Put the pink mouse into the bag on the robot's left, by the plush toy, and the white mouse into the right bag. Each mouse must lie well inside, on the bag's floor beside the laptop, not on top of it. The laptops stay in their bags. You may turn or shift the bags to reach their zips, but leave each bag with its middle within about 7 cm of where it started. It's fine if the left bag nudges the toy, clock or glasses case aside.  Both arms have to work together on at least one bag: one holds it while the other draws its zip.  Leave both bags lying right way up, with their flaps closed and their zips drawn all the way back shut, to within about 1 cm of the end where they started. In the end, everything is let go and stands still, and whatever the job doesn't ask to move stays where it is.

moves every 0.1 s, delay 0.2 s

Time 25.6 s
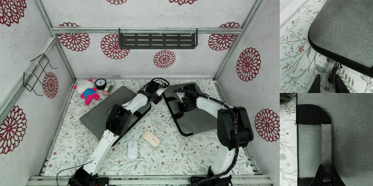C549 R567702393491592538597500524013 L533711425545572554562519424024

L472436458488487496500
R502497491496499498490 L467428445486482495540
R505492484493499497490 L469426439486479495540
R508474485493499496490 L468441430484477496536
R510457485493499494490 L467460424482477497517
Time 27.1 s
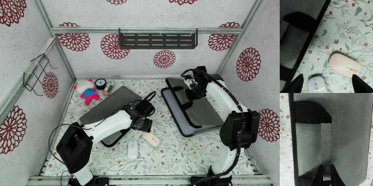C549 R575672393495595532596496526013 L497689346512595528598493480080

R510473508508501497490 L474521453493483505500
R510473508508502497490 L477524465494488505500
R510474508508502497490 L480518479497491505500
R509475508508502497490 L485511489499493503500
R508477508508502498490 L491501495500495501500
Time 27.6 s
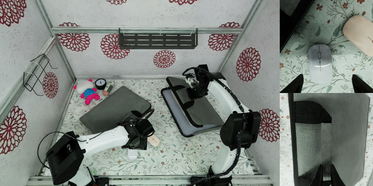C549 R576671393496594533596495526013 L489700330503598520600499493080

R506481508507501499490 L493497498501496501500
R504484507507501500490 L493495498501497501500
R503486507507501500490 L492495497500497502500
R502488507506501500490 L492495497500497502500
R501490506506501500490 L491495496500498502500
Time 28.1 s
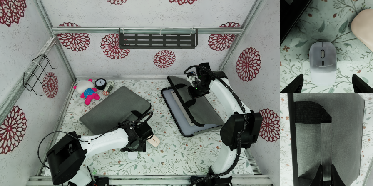C549 R577668393497594534596494526013 L489701330503598520600498495080

R500493506504501501490 L492495496
R499495506504501501490 L493495497
R498497505503501501490 L495497497
R498498505 L497499498
R497499505
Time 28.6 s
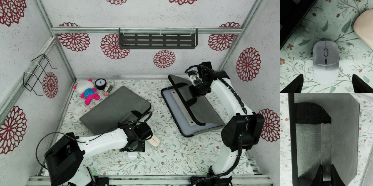C549 R578666394499593537596491526013 L488700329501598521600499497080

R497499505
R497500504
R498500504
R499500503
R499501502
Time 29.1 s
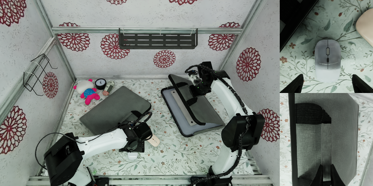C549 R578665394499592538596491525013 L487700329501598520600500497080

R499501501
R499502501
hold
hold
hold
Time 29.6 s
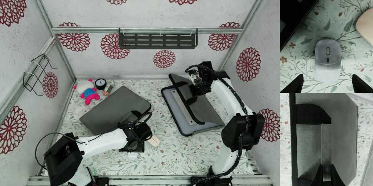C549 R578665395499592539597491524013 L487700329501598520600500497080

R499502499
R499502498
R500501498
R500501498
R500501498
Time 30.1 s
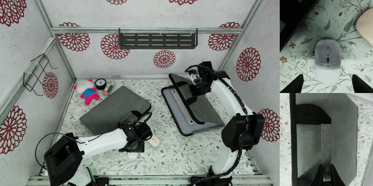C549 R578665396499592540597491523013 L487700329501598520600500497080

R500501498
R500501498 L505509504501500498500
R500501498 L509519506502500497500
R500501498 L507526505
R500501498 L504530503500500500500
R500501498 L501527501499500502500
R500501498 L500522500
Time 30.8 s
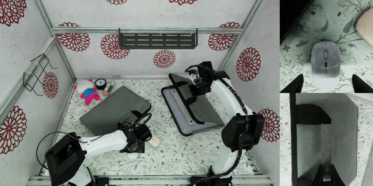C549 R578665396499592540597491523013 L488706329503598522600498497080

R500501498 L500514501
R500501498 L500509501
R500501498 L501507502
R500501498 L500506501
R500501498 L499507500
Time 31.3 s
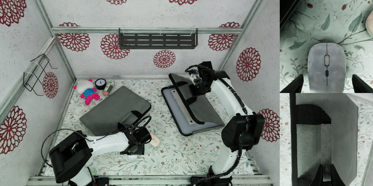C549 R578665396499592540597491523013 L488710329503598522600498497080

R500501498 L498507500498500503500
R500501498 L498506500
R500501498 L499503500
R500501498 L500499501500500500469
R500501498 L501498501500500500469
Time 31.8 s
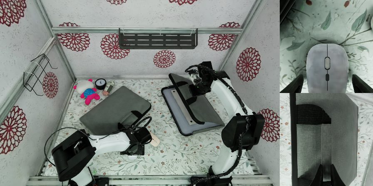C549 R578665396499592540597491523013 L487712329501598520600500497080

R500501498 L501498501500500500483
R500501498 L501498501500500500493
R500501498 L501498501500500500493
L501498501500500500493
L497488497498500501490
L493479493496499503490
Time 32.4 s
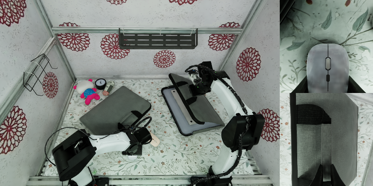C549 R578665396499592540597491524013 L487712329500598520600500497056

L512459506499496494504
L532442519503494485500
L553443536505491479490
L562454544504489478490
L565475547501489481504
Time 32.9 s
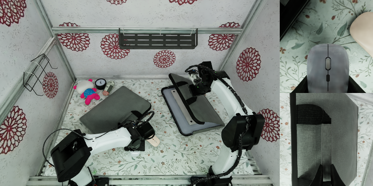C549 R578665396499592540597491524013 L499694337512596525599488500056

L567491547498489483500
L571497548498490482490
L575494550499490480490
L577496551500490479504
L577500551500491480500
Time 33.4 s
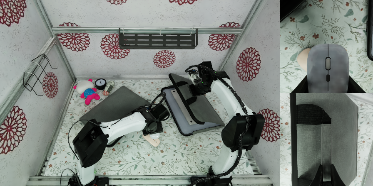C549 R578665396499592540597491524013 L524691354524593527596473511056

L572508545500492483490
L567513541499493485490
L556515531499495488504
L549515523499497490500
L534511511499499493490
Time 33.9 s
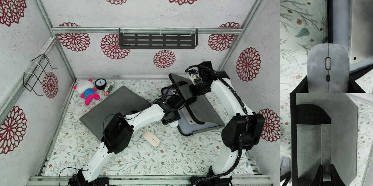C549 R578665396499592540597491524013 L552696372537587531588456518056

L524508506499500495490
L514504499498500496504
L511501498499501496500
L508500497499501497490
L508500497499501497490
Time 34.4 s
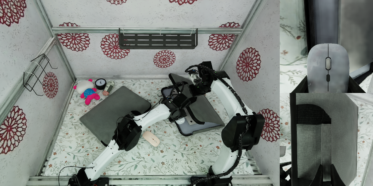C549 R578665396499592540597491524013 L559699377540586532586453520056

L508500497499500497504
L508500498499500496500
L508500498499501497490
L506500500500500497490
L505500501500500498504
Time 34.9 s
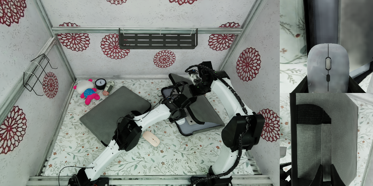C549 R578665395499592540597491524013 L560699376541586531585452520056

L503500501
L501501501500500499490
hold
L500500501500500500504
hold
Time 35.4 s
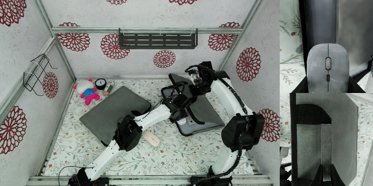C549 R578665395499592540597491524013 L561699376543585531584450520056

L499501500500500501490
hold
L499500500500500500504
hold
L499499500500500500490
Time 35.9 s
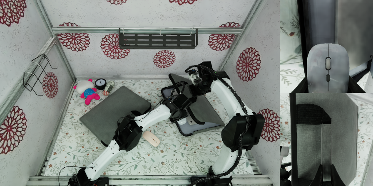C549 R578665395499592539597491524013 L562700376543585531584450520056

L502506501
L506513502500499500504
L508518503
L510520503500500500490
L509515502
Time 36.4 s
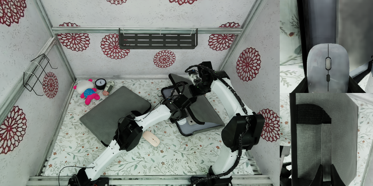C549 R578665395499592539597491524013 L562703376542585531585451520056

L509508502501500499504
L506501502
L504500501501499499490
L502499501
L502498501501500499504
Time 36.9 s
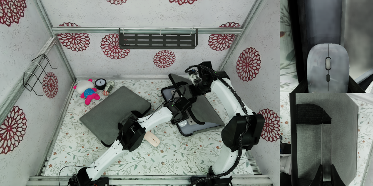C549 R578665395499592539597491524013 L564707376542586530585451521056

L502499501
L502498501502500500490
L502499501501500500514
L501499501501500500511
L500499501501500500507
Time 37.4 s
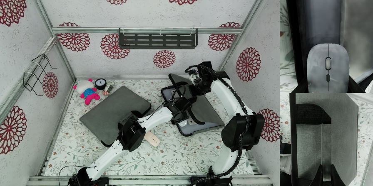C549 R578665395499592539597491524013 L565707376542585530584451521059

L498502501
L497503500
L497503500
L497503499
L498503499
L498503499
L498502499
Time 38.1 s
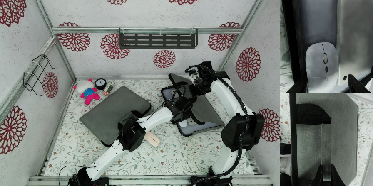C549 R578665395499592539597491524013 L565707377543585532584450520067

L498502499
L499501499
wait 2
L498486499503505500500
L498472500507510500500
L486454504516521502500
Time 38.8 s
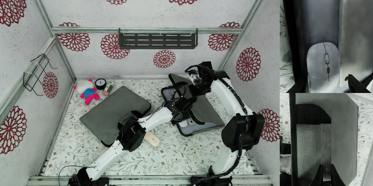C549 R578665395499592539597491524013 L565707377543585532584450519067

L476436508523530503500
L461442525529537506460
L456451546534541507460
R494504507504501502490 L456466562537542508478
R488509514508502504490 L459478565537544510500
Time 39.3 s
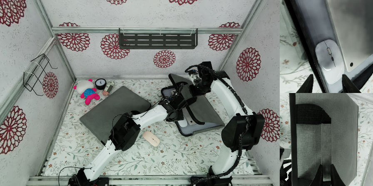C549 R578665395499592539597491524013 L553698380546582533589459480027

R480526512507501505490 L466484564537544512500
R476536511507501505490 L472484563538544512500
R476544510507501505490 L480492560535540512500
R478547509506500504490 L486502559532535512500
R482547508505500504490 L497510550525527509500
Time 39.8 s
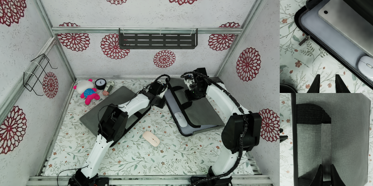C549 R571681393494592538597496524013 L533697409549576543570495429025

R486545507504500504490 L504514540519521506500
R490542506502500503490 L511508526513515501500
R492540505501501503490 L514502516509511498500
R495530505 L512494509506507496500
R497524504500501501490 L511487509505505495500
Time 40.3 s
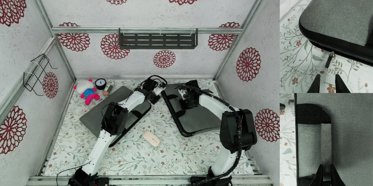C549 R567697391491592537597499525013 L531707420550574544554513417025

R497516504 L510485508504503495500
R498511504 L509487507504503495500
R498510504 L508491505503502495500
R498510504 L507494504502502495500
R498510504 L506494504502502496500
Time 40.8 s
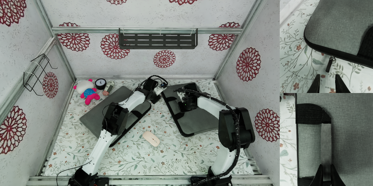C549 R567700391491592537597500525013 L532705421551573546553515417025

R498510504 L504496503501501497500
R498508504 L503497503
R499504503 L501497502
R499502503 L500497502
R499502503 L499498501
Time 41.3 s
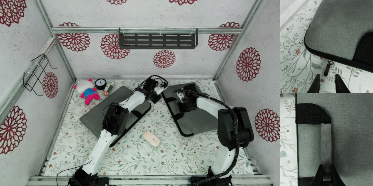C549 R567702392491593536597500525013 L534704422555570545552514416025

R499502503 L499499501
R499502503 L499499501
R499502503 L499499501
R499502502
R499502502
R500502502
R500502502
R500502502
R500502502
R500502502
R500502501
R500502501
R500502501
R500502501 L497503501499500501500
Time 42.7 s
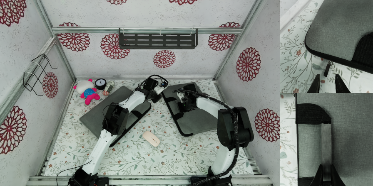C549 R567702392491592537597500524013 L534703422555570546552514416025

R500502501 L495505501
R500502501 L496510502
R500502501 L499517502498501502500
R500502501 L503520502498501502500
L505521501498501502500
L504519499497502502500
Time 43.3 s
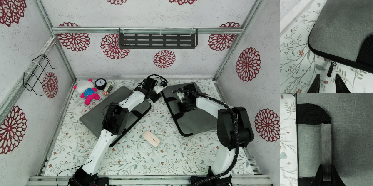C549 R567702392491592537597500524013 L534704425555569547553514416025

L505514498498502502500
L504510497
L502507495
L502507494
L502506494
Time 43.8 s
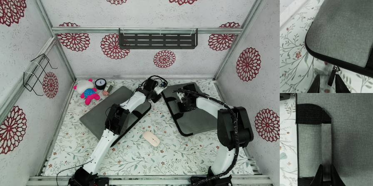C549 R566702392491592537597500524013 L535708426555570546553514416025

L502506494
L502506494
R501502500 L502506495
R501502500 L502505496
R501502500 L502504497499501500475
R501502500 L501502498500501500475
R501502499 L501500499500500500491
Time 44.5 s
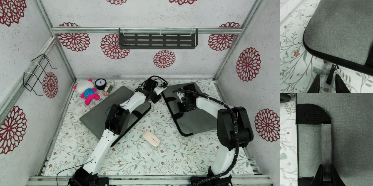C549 R566702392491592538597500523013 L535710425554571545552513416010

R501502499 L500500500501500500493
R501502499 L500500501501500500493
R501502499 L500500501501500500493
R501502499 L500494501499492497493
R501502499 L500489502497484493493
R501501499 L505483487493476490493
L510477473489471488493
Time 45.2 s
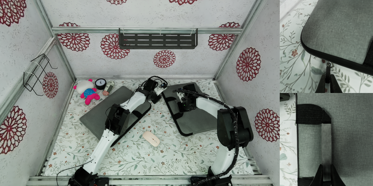C549 R566702393491592538597500523013 L535710425555570545555510417008

R501501499 L514477458486469485493
L517476451484468483494
R501501499 L520474448485469480494
R501501499 L523473445483470475494
R501501499 L525476439482475473494
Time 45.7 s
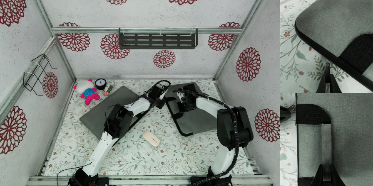C549 R566702393491592538597500523013 L539709411544571555579498439007

R501501499 L527478435482479471494
R501501499 L528480431483484473493
R501502499 L530481427485488475493
R501501499 L531482424486491476492
R501501499 L532484421486493477492
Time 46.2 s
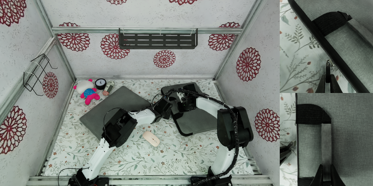C549 R566702393491592538597500523013 L544709389542570558589480460009

R501501499 L532486419486495478492
R501501499 L531487419485496480492
R501501499 L522495422484496486492
R501502499 L512505425483496492492
R501501499 L513504433483497497491
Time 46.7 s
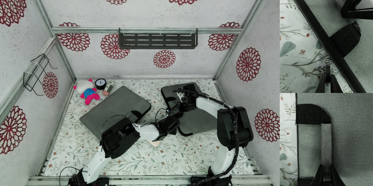C549 R566702393491592538597500523013 L551710360546568557588469465010

R501501499 L515504439482498502491
R501501499 L521503451482498506491
R501501499 L526503459483499508491
R501502499 L530505473485499509491
R501501499 L531506483487499508491
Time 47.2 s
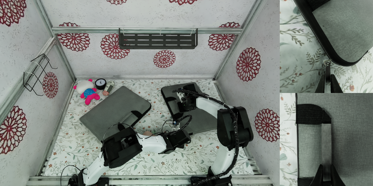C549 R566702393491592538597500523013 L557710345542575551590471468010

R501501499 L531503493489499506491
R501502498 L529503501491498505492
R501502498 L524502506492497503492
R501502498 L521501506493496502492
R501502498 L515500504493496500492
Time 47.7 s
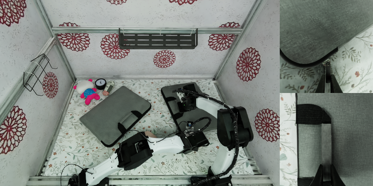C549 R566702393491592538597500523013 L575710342537581546592476468009

R501502498 L512499503494497499492
R501502498 L512498502495498497492
R501502498 L513498502496498495492
R501502498 L512498502497498494492
R501502497 L511498502497499493492
